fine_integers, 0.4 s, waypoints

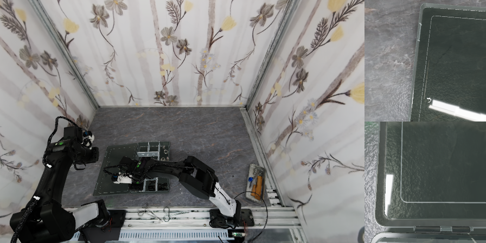R 145 176 46, -3 39 -92, 100 4 -1, 15. L 238 365 162, 32 5 -95, 16 -99 0, 20. Camera -130 -74 887, 64 0 -77, -1 -100 0
14480,17588,4583,-19607,-20256,-3850,1536,23839,36494,16200,-30633,-2460,-5122,2033

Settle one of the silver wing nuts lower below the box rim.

14844,16821,5840,-20837,-19372,-3485,0,23843,36511,16184,-30627,-2468,-5118,1990
